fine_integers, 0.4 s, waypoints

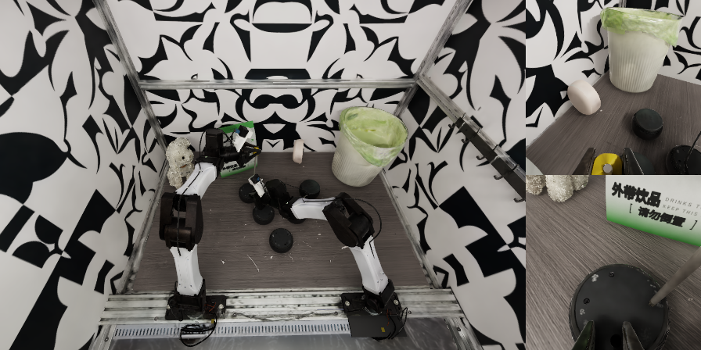R 439 113 57, 59 64 -50, 74 -68 0, 22. L 507 96 265, 39 -89 -21, -91 -41 5, 22. Camera -129 98 898, 63 -3 -78, -2 -100 2
43890,11269,5657,-22095,-9703,-12823,2183,50700,9560,26545,17107,-10557,13363,2247

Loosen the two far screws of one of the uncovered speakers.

43509,10894,4328,-22451,-9927,-12283,2158,50843,10515,25174,17098,-10406,13702,0
